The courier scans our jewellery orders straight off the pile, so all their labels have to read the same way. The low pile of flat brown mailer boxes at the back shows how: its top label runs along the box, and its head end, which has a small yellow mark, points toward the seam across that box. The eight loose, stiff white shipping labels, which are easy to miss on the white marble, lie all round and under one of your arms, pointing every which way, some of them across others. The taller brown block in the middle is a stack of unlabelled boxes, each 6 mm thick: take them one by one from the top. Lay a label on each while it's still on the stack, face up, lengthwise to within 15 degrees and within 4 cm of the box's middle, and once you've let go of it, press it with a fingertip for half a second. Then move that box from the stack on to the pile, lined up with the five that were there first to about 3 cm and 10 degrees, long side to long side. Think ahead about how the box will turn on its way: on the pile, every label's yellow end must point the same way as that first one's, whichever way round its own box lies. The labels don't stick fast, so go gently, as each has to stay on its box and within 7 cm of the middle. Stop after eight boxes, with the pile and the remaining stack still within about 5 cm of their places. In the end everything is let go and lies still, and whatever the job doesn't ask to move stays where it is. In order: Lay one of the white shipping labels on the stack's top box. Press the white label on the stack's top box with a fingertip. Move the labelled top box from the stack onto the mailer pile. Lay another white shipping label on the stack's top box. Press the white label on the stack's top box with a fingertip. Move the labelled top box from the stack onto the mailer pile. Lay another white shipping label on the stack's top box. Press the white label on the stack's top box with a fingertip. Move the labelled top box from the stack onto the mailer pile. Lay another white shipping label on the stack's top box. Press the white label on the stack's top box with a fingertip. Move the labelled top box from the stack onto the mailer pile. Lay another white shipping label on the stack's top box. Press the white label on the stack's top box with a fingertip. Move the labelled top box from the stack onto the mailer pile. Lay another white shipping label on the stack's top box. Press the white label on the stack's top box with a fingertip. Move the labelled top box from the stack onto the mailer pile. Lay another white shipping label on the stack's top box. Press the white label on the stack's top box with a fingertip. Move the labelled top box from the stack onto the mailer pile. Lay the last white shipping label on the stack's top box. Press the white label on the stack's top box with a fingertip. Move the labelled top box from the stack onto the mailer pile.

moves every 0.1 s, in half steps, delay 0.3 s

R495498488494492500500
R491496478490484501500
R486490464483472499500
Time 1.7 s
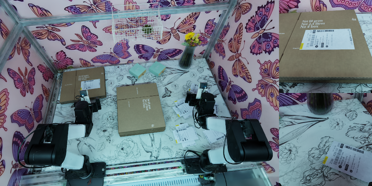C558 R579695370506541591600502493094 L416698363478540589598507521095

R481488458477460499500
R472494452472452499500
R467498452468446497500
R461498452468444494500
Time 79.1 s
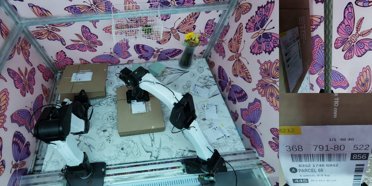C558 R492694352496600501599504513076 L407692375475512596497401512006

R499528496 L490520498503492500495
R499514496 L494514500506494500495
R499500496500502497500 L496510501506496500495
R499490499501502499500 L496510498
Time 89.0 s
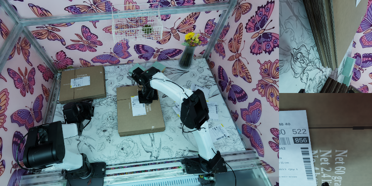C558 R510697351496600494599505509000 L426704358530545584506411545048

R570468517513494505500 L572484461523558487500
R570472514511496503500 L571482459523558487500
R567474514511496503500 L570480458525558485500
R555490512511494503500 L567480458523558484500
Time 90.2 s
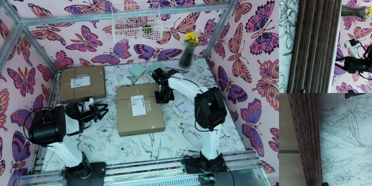C558 R528704355495600495599506510000 L452700348588514545511401510048

R504476499508496500500 L534492469505526490500
R504476499507498502500 L527490476503522492500
R503478500507498502500 L525494480502516493500
R501488499 L525496483500512494500
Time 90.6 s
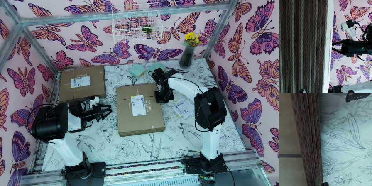C558 R529703355495600497599506511000 L456699345594510534509401505048

R501498499 L526496484500508494500
R500504497 L521496484497506494500
R501504499 L513496485496504496500
L508496488
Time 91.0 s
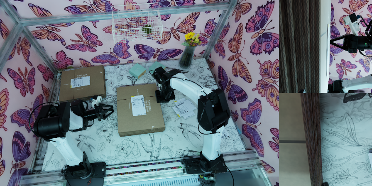C558 R529701355494600500599506512000 L459699344595508530508400503048

L505498487
L505500487
L506500486
L505500487
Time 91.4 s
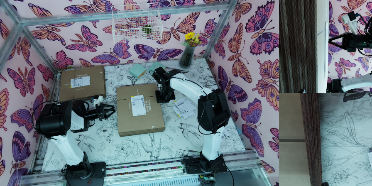C558 R529701355494600500599506512000 L460698344595507530507400502048

L505500490
L502498496
L502496496
L501496499
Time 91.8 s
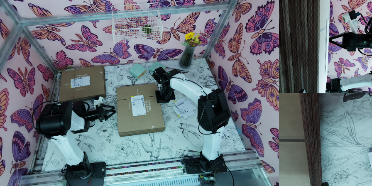C558 R529701355494600499599506512000 L461699343595508529506400505048

L501496499
L501496499
hold
hold
R500502500
R500504500
R500504500
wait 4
R499502501499500501540
R499502501497500500540
R499502501497500500540
R499502501500500500540
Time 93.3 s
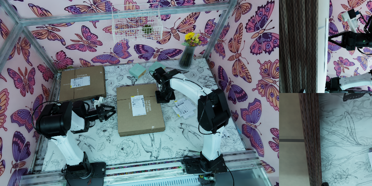C558 R529701355494600499599506512015 L461698343596507529506400504048

R497498503501500501533
R497496503501500501514
R499496501
R499496501
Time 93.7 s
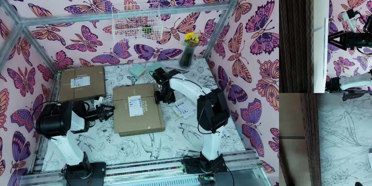C558 R529702355495600499599505512078 L461698343596507529506400504048

R497496503
R497496503
R497496503
R497496503
R499496501
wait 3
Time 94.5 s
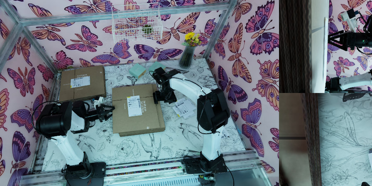C558 R529701355495600499599505512080 L461698343596507529506400504048

R504484502 L497500500
R508470503 L494500500501500499500
R526450514500494500500 L494500500500500497460
R546440518499486499500 L493500498502500496460
R553446514497484497500 L494502497499500496472
R566466513496478496500 L494508497497500497494
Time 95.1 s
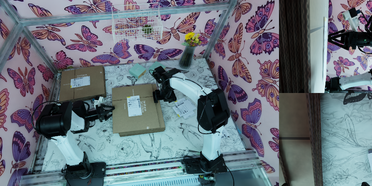C558 R529697357493600501599506513080 L461697343596506528506400503018

R576484512493470495500 L494508497496500498495
R583490519495464494500 L494508497497500500495
R562494514496472496500 L494510497496500498495
R559502517496468496515 L494508497
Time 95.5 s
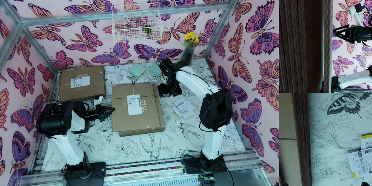C558 R538691362494600501598506520080 L461697343596505528505400502006

R563510518493466495515 L494506500
R577512527495462494508 L496506498
R564510520495472494500 L497506500
R564512517495470494500
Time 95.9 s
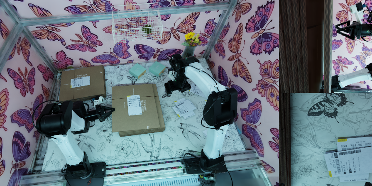C558 R547689366494600501594506533094 L461697342596505528505400503006

R563514518495466494500
R575516526496462496500
R562516517494470497500
R562526517493470495500 L500494500
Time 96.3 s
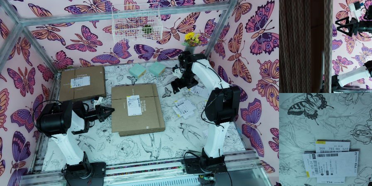C558 R559690372495600500588505546094 L460698342596505528504400504006

R560534518493466495500 L500490500
R568542524495462494500 L500484500
R555536515496470496500 L500484500
R559538519496470496500 L500476500
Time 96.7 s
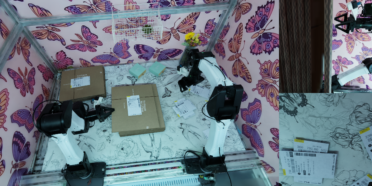C558 R569693377495600499581504558094 L460698342596505528504400504006

R558540525499468496500 L500470500
R565550533499464496500 L500464500501500499495
R550544519497472497500 L500470500
R553544519497472497500 L500472500
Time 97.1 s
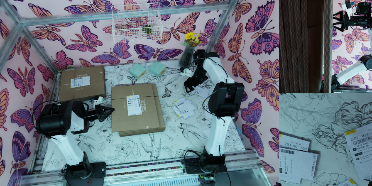C558 R578698381496600498573504568094 L460695342596505528504400503006

R549540520500472497500 L500470500
R549540523500472497500 L500466500
R544540519497474497500 L500470500
R539534513497478497500 L500478500
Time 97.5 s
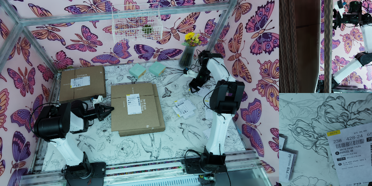C558 R586703384497600498565503576094 L460693342596505528504400504006

R531532510497480497500 L500482500
R522528504497484497500 L499482501497500497495
R520528504497486497500 L500480503
R518528502496488498500 L500480503
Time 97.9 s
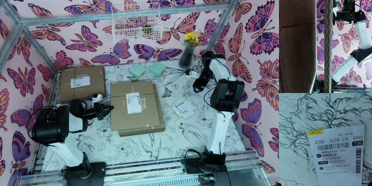C558 R592707387497600499557502582094 L460690342596504528504400503006

R518526502496490498500 L501482501
R518526502496492498500 L500482500
R517526498496492498500 L500482500
R513522496496494498500 L500482500
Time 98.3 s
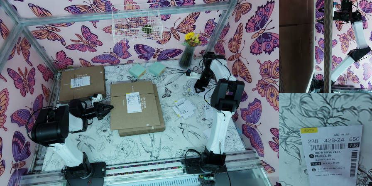C558 R594709389498600500552502586094 L460689342596504528502400506006

R509520495496496498500 L501482501
R507518493494498500500 L501486501
R506518492493498498500 L500486503
R506518492493498498500 L500486503
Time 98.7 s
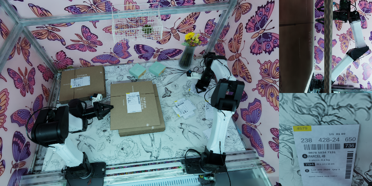C558 R595710389498600500550501587094 L460688342596504527502400505006

R506518489493500498500 L500486503
R505514490494500500500 L500488503
R503508492 L500494503
R500506492 L500498503
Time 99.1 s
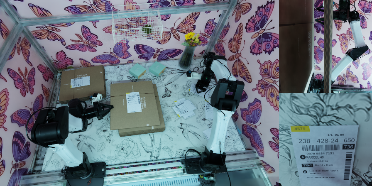C558 R595711389498600500549501587094 L460688342596503528502400504006

R500506492
R499504493
R499504493
R499504493
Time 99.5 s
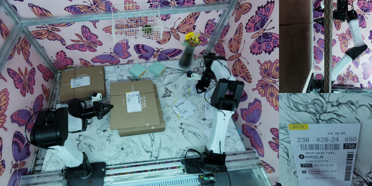C558 R596712389499600499549501587094 L460687342596503528502400504006

R497504494
R499502496
hold
hold
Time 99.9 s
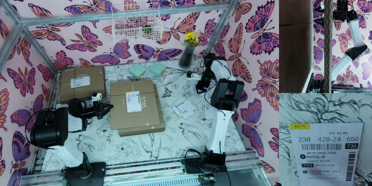C558 R596712388498600498549503587094 L460687342596503528502400504006

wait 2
R504508502
R508520503
R510526505
R508532509
R504534510
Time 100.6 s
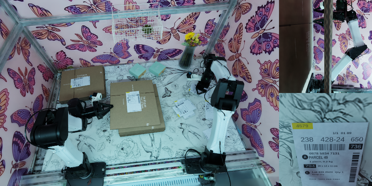C558 R596714387498600497549504587094 L460687343596503528502400504006

R502534511
R502528511
R502524511
R502524511
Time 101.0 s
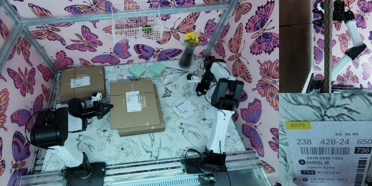C558 R597718387498600496549505587094 L460687343596503528502400504006

R501520507
R501516504
R499512501
R499510501
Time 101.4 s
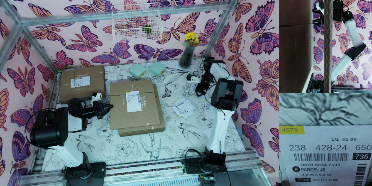C558 R597719388498600498549503587094 L460687343596503528502400504006

R499512501500500500495
R499512501500500500495
R500512500500500500494
R499510499499500501494
R497510497499500501494
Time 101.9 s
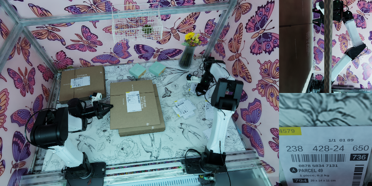C558 R597719389499600499549502587090 L460687343596503528502400504006

R496510496497500500494
R496510496497500500494
R497510497497500500494
R499510496499500501494
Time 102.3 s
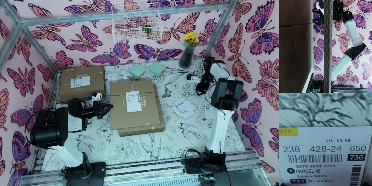C558 R597719389499600499549501587082 L460687343596503528502400504006

R499510496499500501494
R497510497497500500494
R497510497497500500495
R497510497499500501495
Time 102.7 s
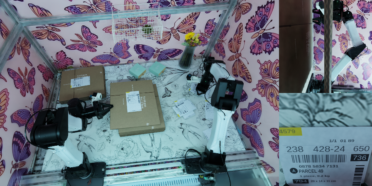C558 R597719389499600499549501587076 L460687343596503528502400504006

R499508496497500500507
R497508497
R497508497
R499506496
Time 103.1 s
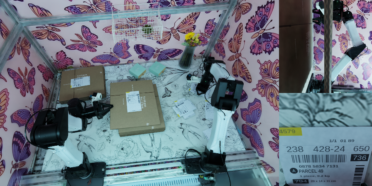C558 R597719389499600499549501587076 L460687343596503528502400504006

R499506496
R499504496
R500500500500500500500
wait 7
R497496500 L488500505500490500495
R497492500 L478500512500480500495
R500476500 L461500522500466500495
R500462500 L446504527497452500495
R478442493500504500500 L441504533497448500495
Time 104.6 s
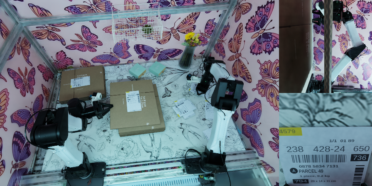C558 R597719389499600499549501587076 L460686343595503530503400503006

R458424490503508500500 L442502534499448501495
R455420495506510500500 L452498531501456501495
R437412493510514499500 L454498526501458501495
R424408488511520498500 L452500525500458500495
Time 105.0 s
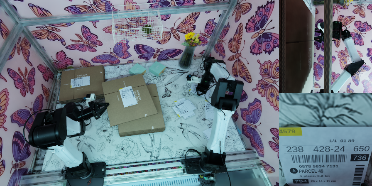C558 R595718386498600494550506586076 L451687348585505553502400505006

R421412482511524498500 L449502525500458500495
R419414485513526499500 L448500526500456500495
R420420484513528499500 L446498527503456500495
R423424484513530499500 L447498525503456500495
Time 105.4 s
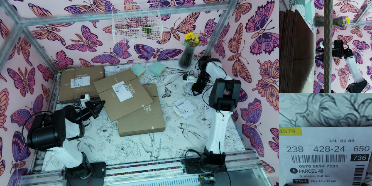C558 R586713383499600493555507583076 L446687352575505566502400506006

R421422482513530499500 L445496526503456500495
R419422482513530499500 L444498524501454501495
R423422481513530499500 L444498524501454501495
R422422480513530499500 L444496522501454501495
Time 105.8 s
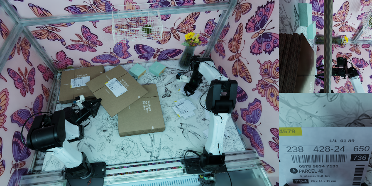C558 R571707378499600493564506577076 L439687356560506580501400506006

R420424478511530500500 L444498522501454501495
R424426480511530500500 L445498520503456500495
R422430477511530500500 L448498520503456500495
R417430478513532502500 L448496520503456500495
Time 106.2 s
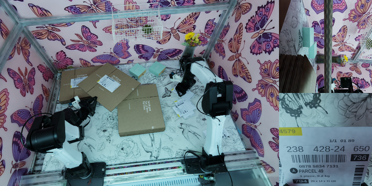C558 R559703374500600493572505569076 L431687360542507591501400507006

R419430482515530502500 L450500519500456500495
R416434482517532504500 L447500519500456500495
R414438484517532504500 L445498520501454501495
R417440487518532505500 L444496522501456501495
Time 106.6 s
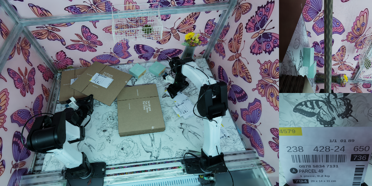C558 R548701369502600491578504562076 L425687363526507596500400507006

R414442486518530505500 L444496524501454501495
R410442488517532506500 L441500524500454500495
R411444489518530508500 L444506522499456499495
R407450488515530508500 L443516520496454498495
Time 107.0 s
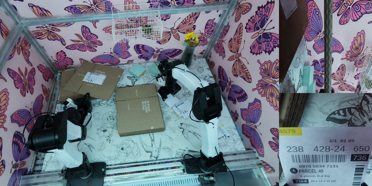C558 R534700363503600492586502551076 L418685367504506600500400506006

R409460483513532505500 L441524519494454497495
R410466485511532506500 L445526517493456498495
R410474482508532506500 L447528513493460498495
R412480478507532505500 L454532509493464498495
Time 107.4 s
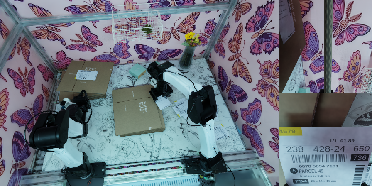C558 R522697360502600495590500543076 L412685371487505599499400505006

R412478481507530505500 L463536507492468500495
R409478478507530505500 L474544502492478500495
R409478478507532505500 L483546499492486500495
R424478480505530506500 L489540497493492498495
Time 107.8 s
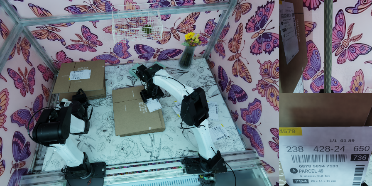C558 R509697356502600496595499532076 L406687373471507595498400507006

R436490483505528506500 L493536498496494498495
R445500485504528504500 L494534500497494500495
R461504493506522503500 L494538500
R472506499507514505500 L496536498497496500495
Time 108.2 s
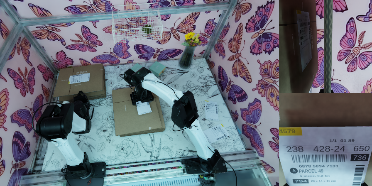C558 R496699351501600496598499520076 L404695373467513594497401513006

R480494505507508507519 L496522498
R484492506507506507519 L497510500
R486490505505504506512 L497510500503498500514
R487490504507504505500 L497508500500498500514
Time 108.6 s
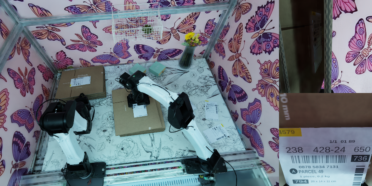C558 R494701350502600496599498514083 L404700373467516593497401516006

R487490504507502505500 L497506497500496500511
R487490507507502505500 L497510497
R488490505507502505500 L497512494
R488490505507502505500 L499512496
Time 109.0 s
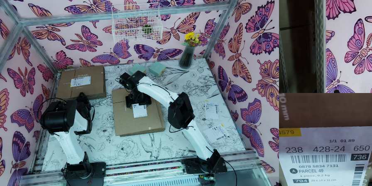C558 R494702350502600496599499513094 L404699374467515593497401515019

R488476505507502505500 L499512499483498496500
R488462505507502505500 L497514503468498494500
R488454505508502506500 L497512506455500492507
R487448507510500507500 L498512504449500492507
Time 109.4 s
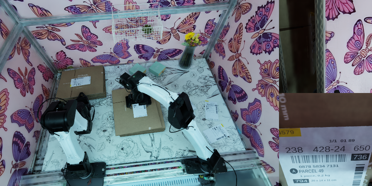C558 R494702350501600496599499513094 L404700373466516593496401515019

R486458499507500510500 L497538494440500490509
R482462498505500514500 L499564484430500488505
R476464495503500519500 L501572472427500488500
R475462493503500521500 L506566465428500487500
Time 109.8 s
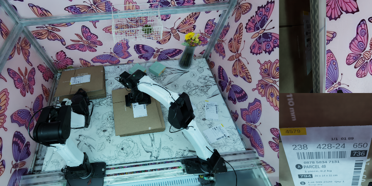C558 R493699350500600497599500512094 L403694377466528590494404528027

R476452498506500519500 L508556449445502491500
R477446502509500519500 L508546441461502493500
R480448508509500516500 L508540438473502495500
R483448508511500515500 L508530452483500496500
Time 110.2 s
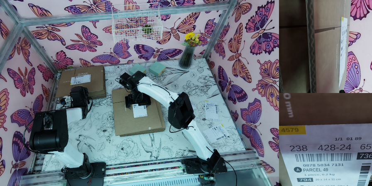C558 R492701349498600494599503512094 L404700377468553579490416553030

R484448506511500515500 L506522459489500497500
R484448506511500515500 L504518463490500498500
R487452507511500512500 L503516462490500498500
R491466502507500507500 L503512462492500497500
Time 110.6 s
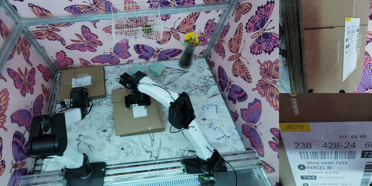C558 R491701349496600494599504512094 L404703371469559575489420559030

R496486501 L503514462493500498500
L503516465490500498500
L504516472490500498500
L501512480493500498500
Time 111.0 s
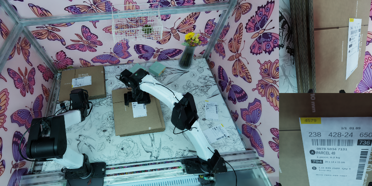C558 R490695349491600498599509513094 L405703368469559574489420559030

L501514480493500498500
R499506501 L501514480493500498500
R500506500 L501514480493500498500
R500508500 L501510483493500498500
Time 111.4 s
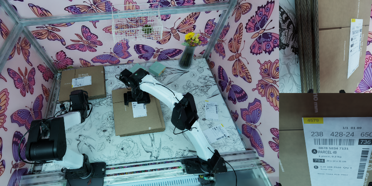C558 R490694350490600499599510512094 L405703367469559574489420559030

R501510499 L502508487494500500500
R501510499 L502508493
R501510499 L502506496
R501510499 L500504497
